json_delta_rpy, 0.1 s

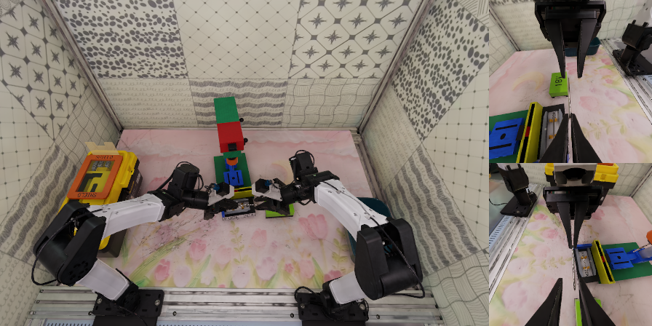R 261 -85 165, 0 81 -58, 100 5 8, 24. L 263 -4 147, 8 -90 -42, -99 -4 -10, 5. Camera -120 -50 883, 60 2 -80, 2 -100 0

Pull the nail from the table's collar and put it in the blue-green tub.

{"right": {"position": {"x": 0.2, "y": 2.4, "z": -2.4}, "grip": 0.27}, "left": {"grip": 0.00}}
